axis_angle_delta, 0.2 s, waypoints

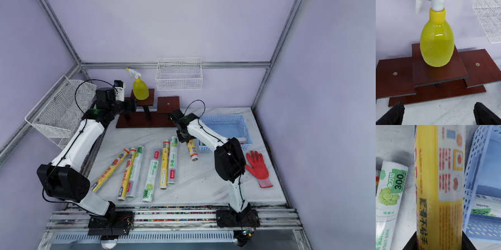R 392 -70 141, 36 -6 -93, 24 -96 15, 37. L 490 237 336, 87 -12 -48, -14 -99 0, 80. Camera -119 -71 884, 63 0 -78, -1 -100 -1

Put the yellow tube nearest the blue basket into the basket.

right position: 0.1 0.1 -0.2; rotation: -0.33 0.41 0.85 0.2; gripper: 0.0
left position: -3.3 1.0 -2.3; rotation: 0.20 0.98 -0.08 4.9; gripper: 8.0
